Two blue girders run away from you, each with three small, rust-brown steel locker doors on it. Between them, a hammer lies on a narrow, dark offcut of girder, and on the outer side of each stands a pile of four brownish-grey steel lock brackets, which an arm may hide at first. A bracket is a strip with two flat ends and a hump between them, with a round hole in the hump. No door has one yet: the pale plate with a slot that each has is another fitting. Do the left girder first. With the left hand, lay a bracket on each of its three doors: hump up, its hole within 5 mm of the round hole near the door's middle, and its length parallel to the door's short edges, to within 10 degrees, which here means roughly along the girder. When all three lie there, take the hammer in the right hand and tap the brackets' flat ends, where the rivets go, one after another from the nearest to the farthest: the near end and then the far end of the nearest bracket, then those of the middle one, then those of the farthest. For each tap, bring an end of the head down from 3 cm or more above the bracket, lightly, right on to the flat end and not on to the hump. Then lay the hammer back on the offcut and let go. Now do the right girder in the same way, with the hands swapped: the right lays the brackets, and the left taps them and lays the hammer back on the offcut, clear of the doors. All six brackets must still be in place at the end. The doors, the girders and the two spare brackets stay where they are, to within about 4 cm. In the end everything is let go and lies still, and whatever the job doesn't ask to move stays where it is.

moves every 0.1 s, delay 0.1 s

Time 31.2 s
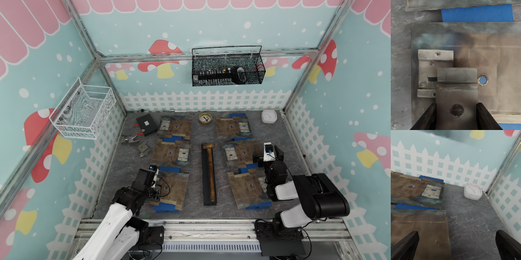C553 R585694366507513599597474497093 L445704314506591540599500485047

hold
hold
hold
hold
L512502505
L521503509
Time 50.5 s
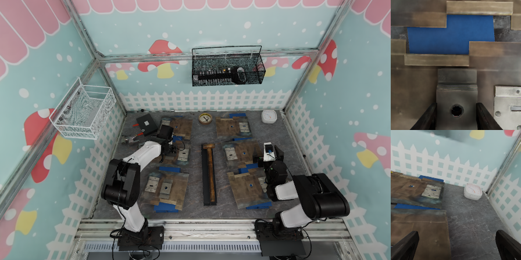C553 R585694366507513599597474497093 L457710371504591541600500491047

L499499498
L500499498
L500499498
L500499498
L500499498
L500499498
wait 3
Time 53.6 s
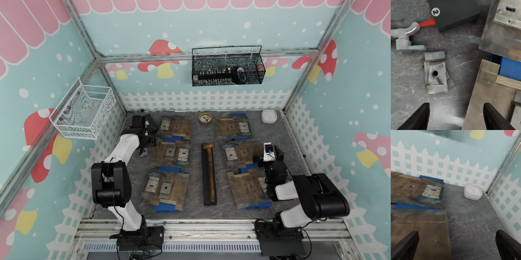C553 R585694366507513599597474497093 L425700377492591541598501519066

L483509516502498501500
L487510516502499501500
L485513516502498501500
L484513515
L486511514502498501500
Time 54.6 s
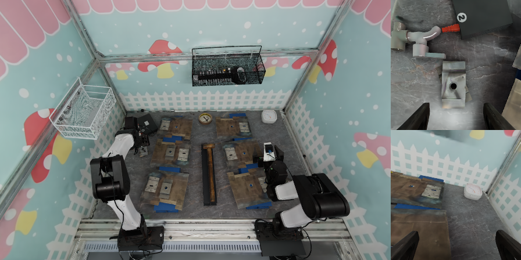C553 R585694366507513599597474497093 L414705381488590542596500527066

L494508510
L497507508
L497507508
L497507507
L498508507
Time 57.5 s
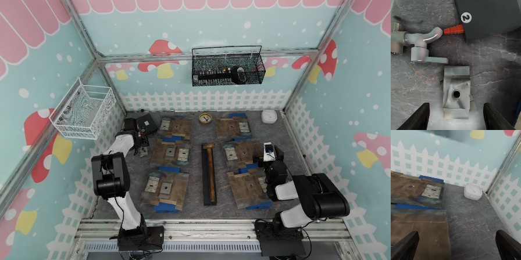C553 R585694366507513599597474497093 L413710382488590542596500527066

L501518506
L501518506
L501517504
L501513504
L501510504
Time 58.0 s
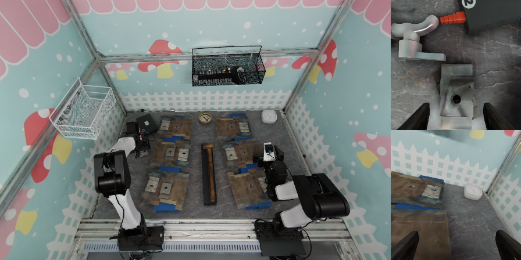C553 R585694366507513599597474497093 L413716382488590541596500526066

L501510505
L501512503
L501515503
L501514502
L501510503
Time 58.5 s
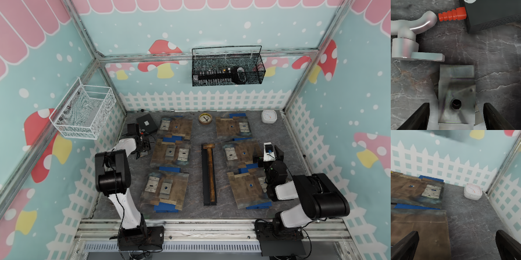C553 R585694366507513599597474497093 L413719382488590542596500526066

L501506503
L501504503
L501504503
L501504502
L501504501
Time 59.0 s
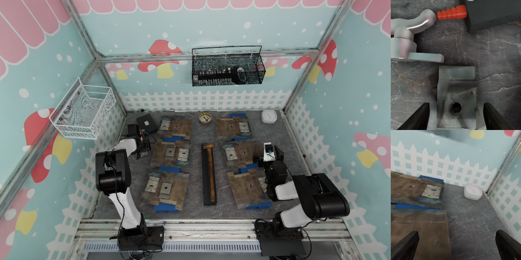C553 R585694366507513599597474497093 L413720383488590543596500526066

L502503501
L501502501
hold
hold
hold
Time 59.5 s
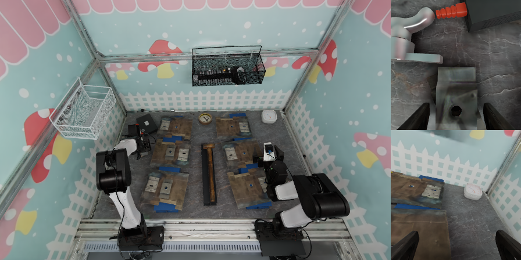C553 R585694366507513599597474497093 L413721383488590543597500526066

hold
L501499500500501500476
L501499500500501500476
L500499500500501500487
L500500500500500500495
L500500500500500500495
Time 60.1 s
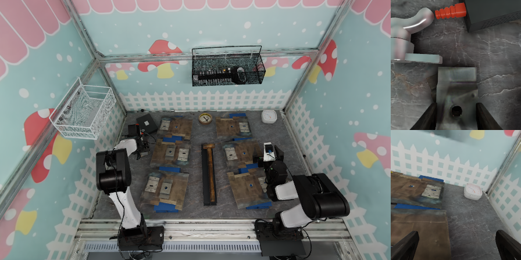C553 R585694366507513599597474497093 L413721383488590543597500526047

L501500500500500500495
L500489500500500500505
L500478500
L500458500
L500438501
L511431511503503501500
L522433517504506501500
L533458520502508501500
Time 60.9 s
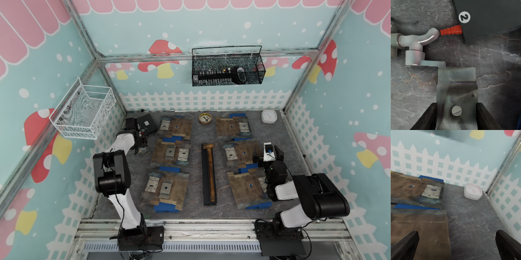C553 R585694366507513599597474497093 L413709386489590543597500524047

L538480518499510500500
L533496516497508500500
L530504518496508500500
L531504520497508500500
L529499521499508500500
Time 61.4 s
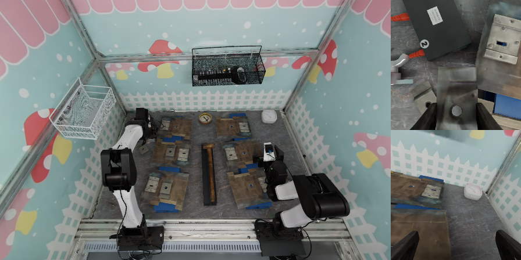C553 R585694366507513599597474497093 L428703395495589544599500512047

L532496523500509500500
L532496523500509500500
L530498522500508501500
L520498514500505501500
L516498510499504501500
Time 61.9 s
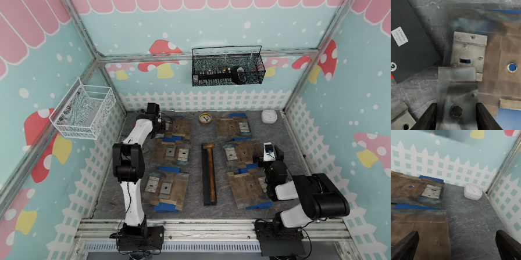C553 R585694366507513599597474497093 L441704405500589545600500500047

L513497509499504500500
L513496512500504500500
L512497510500503500500
L511498507499503500500
L511497505
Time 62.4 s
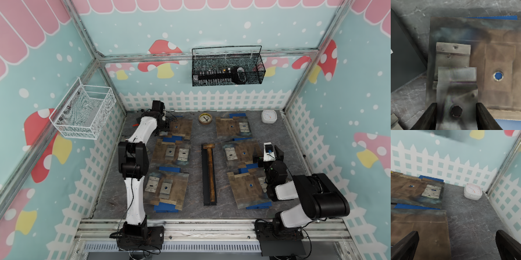C553 R585694366507513599597474497093 L446704409502590545600500495047

L509496505500503500500
L508496505
L508496506500502501500
L508496506
L505497503
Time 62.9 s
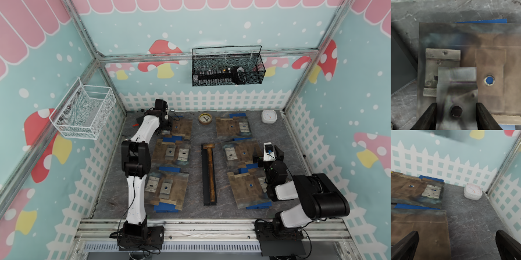C553 R585694366507513599597474497093 L449705411503590544600500492047

L502497500
L500497500
L499496501
L499496501
L499496501
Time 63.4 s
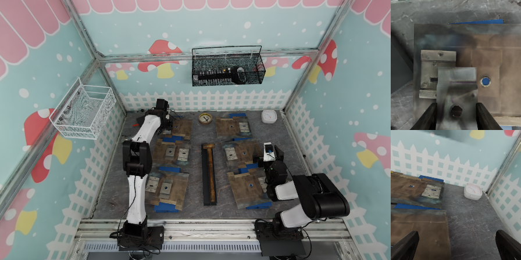C553 R585694366507513599597474497093 L451705411504590544600500491047

L500498501
hold
hold
hold
hold
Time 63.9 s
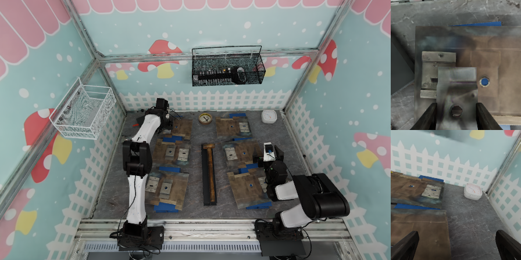C553 R585694366507513599597474497093 L451704411504590544600500491047

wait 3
L510502505
L519504509
L525505511
L522506506
L514508503498498499500
L508508502498497499500
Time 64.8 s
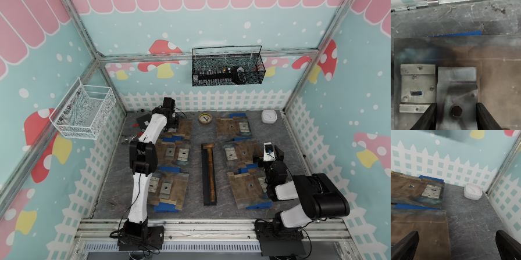C553 R585694366507513599597474497093 L460705415504589545599501488047

L505508503499497499500
L504508502499497499500
L503506501499497499500
L503506502
L503506501
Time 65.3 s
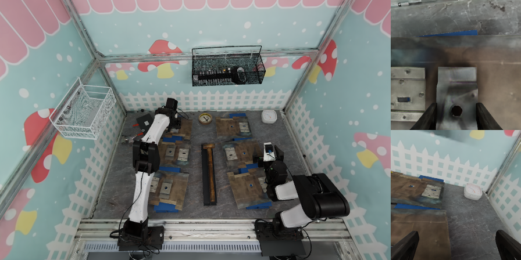C553 R585694366507513599597474497093 L462708416504590544599501489047

L502508501
L501507501
L500507501
L500506501
L499506501
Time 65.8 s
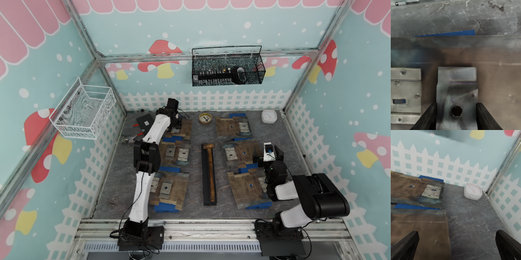C553 R585694366507513599597474497093 L463709416504590544599501489047

L499507500
L499506500
L499506500
L500502501
hold
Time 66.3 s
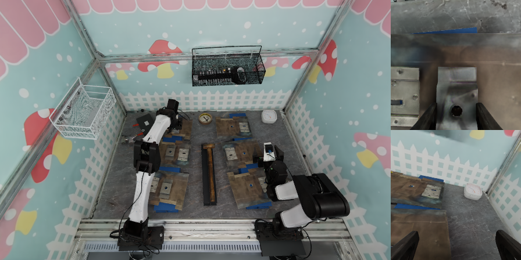C553 R585694366507513599597474497093 L462710416504590544600500490047

hold
hold
hold
hold
R486500496495500501494 L500500500500500500520
R471499492490501503494 L500500500500500500520
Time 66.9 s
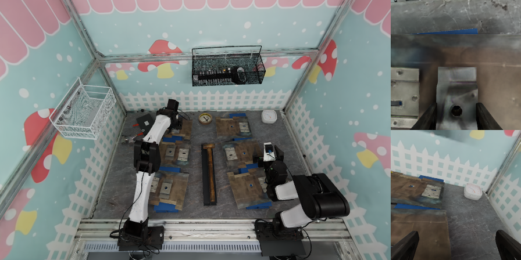C553 R585694366507514599597474497092 L462710416504590544600500491050

R463498489487501504500 L500500500500500500513
R465501489484505504492 L500489500502500500500
R471513487479508503492 L500478501504500500500
R473520485477508502500 L500469502506500499500
R474518484477509502492 L494457499507500499500
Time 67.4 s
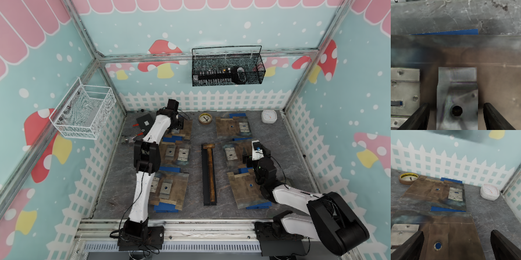C553 R566689362500524597598480505081 L462710416504590544600500491066

R474514483478509502492 L489445496509500498500
R474510484480509502500 L485436494510499498500
R474510483481509502492 L475440488508499499500
R475513482480509501493 L465452484506498499500
R474514482480508500500 L458467477502498500500
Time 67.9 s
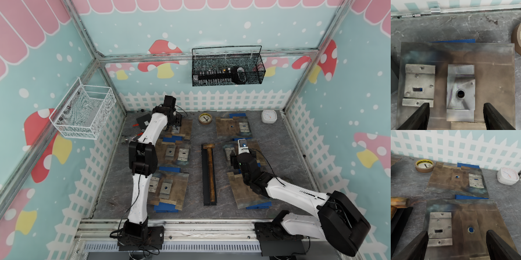C553 R549690358499544590599487507068 L459699414504587549600500493066

R473513481480507500492 L458475474500499500500
R473512481481507501492 L463475473501500500500
R473513481482507501500 L467474472502501500500
R473514481482507501492 L470473470503501499500
R471515481482506501492 L471473469503501499500
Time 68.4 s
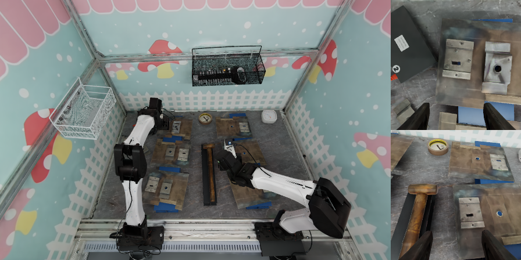C553 R533692353499563578600493507057 L442696404499590544600502499066

R470515481481505501500 L471476469503501499500
R469517480481504501493 L472479467502501499500
R468518479481504501493 L474482465
R469519479481504501500 L476484463502501499500
R482515482485503500500 L479486462502501499500
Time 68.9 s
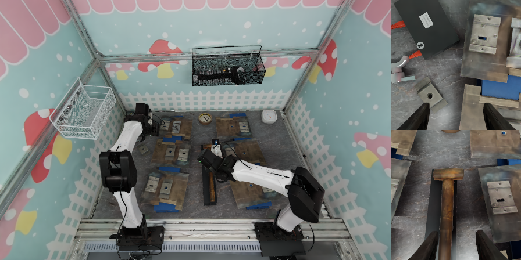C553 R516695349498576565600499504045 L430694390497591542600502502066

R496511487490503499500 L480487462502501499500
R506507490494502498500 L483488464
R505504493496501497500 L488488474503502499500
R504503495497501497500 L492489479503502499500
R504502496498501497500 L495491481503502498500
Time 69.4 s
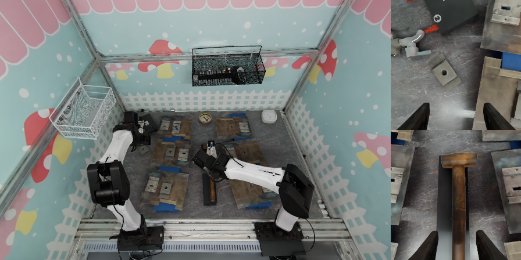C553 R513698346498582558600501502045 L421694377496592539600502505066

R503502497 L495493479502502498500
R501501498 L495492481502502498500
L496490485503502499500
L498490487503502499500
L498491487503502499500
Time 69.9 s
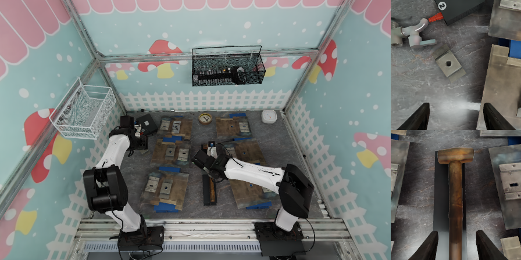C553 R514699345500583556600499502045 L419695371496592538600502506066

L498490488503502499500
L498490488503502499500
L498490489503502499500
L500490491503502498500
L500490494503502498500
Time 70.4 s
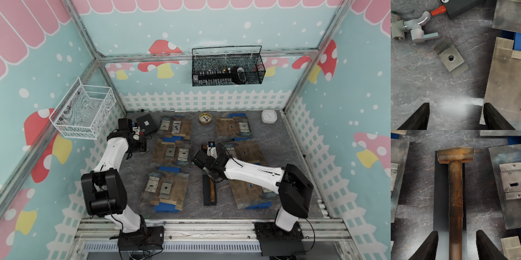C553 R514699344500583556600499502045 L417696367496593538600502506066

L501490495503503498500
L502490496503503499500
L502491496503502499500
L502490496503502499500
L502491496503502499500
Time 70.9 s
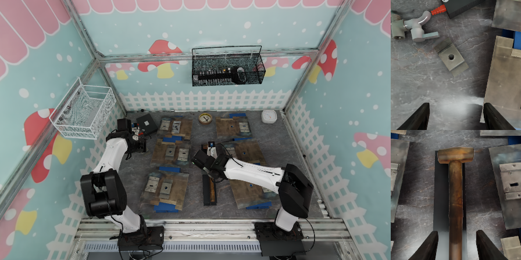C553 R514699344500583556600499502045 L417695367497592538600501506066

L501494498
hold
L500502499
L500502500
hold
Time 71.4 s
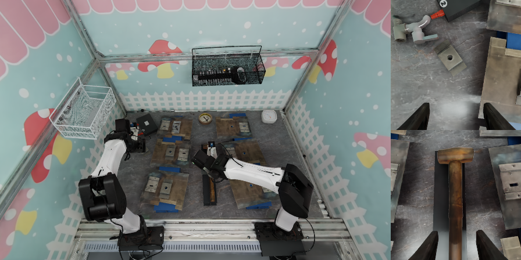C553 R514699345500583556600498502045 L418693366498591541600500504066

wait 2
R499511498
R498520497
R499526496
R502528495
R503523499
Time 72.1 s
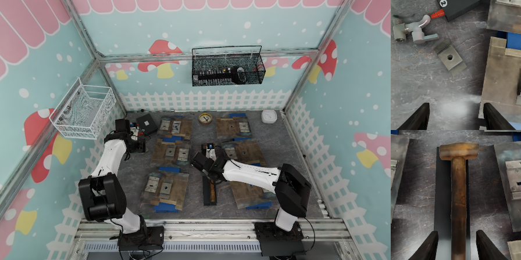C553 R513703344500582557600498502045 L418693366498591541600500504066

R502517502
R502514504
R503514504
R505514504
R506515503
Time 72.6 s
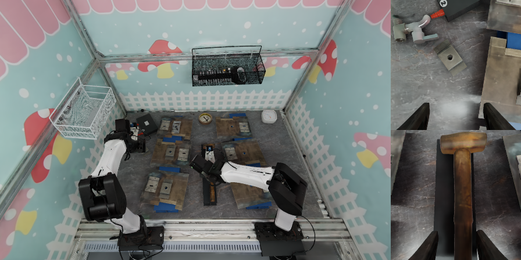C553 R511707345499582557600500503045 L418693366498591541600500504066

R506515503
R507513503
R507510501
R507508500
R508508499
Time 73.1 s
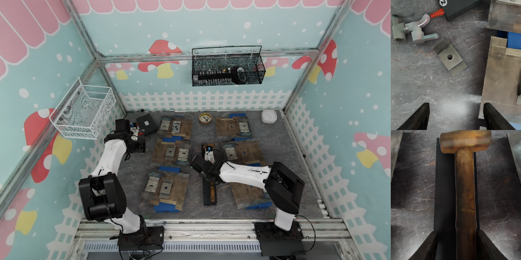C553 R511710346499582558600500502045 L418693366498591541600500504066

R508508499498500498500
R508508499498500498500
R507507499
R503504498
R501502498
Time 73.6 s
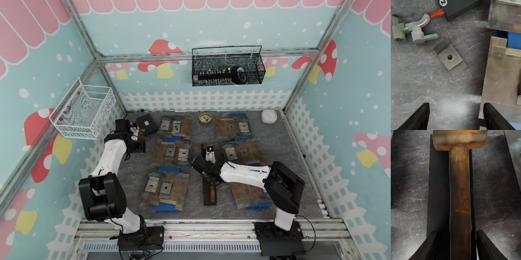C553 R513711346500582557600499501045 L418693366498591540600500504066

hold
hold
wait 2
R499500499499500501460
R499500499499500500460
R499500500499500500476
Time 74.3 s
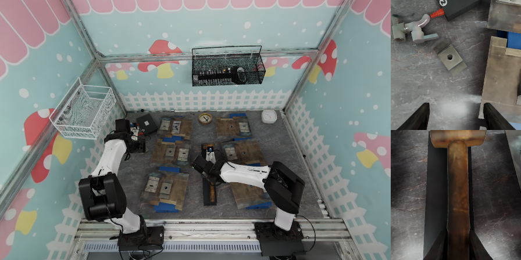C553 R513712346500582557600498502023 L418693366498591540600500504066

R499499500500500500479
R499499500500500500479
R499499500500500500478
R497482501502500505490
R495464502505500509490
R495447502508500513490
R495431503511500517490
R495437507513501516490
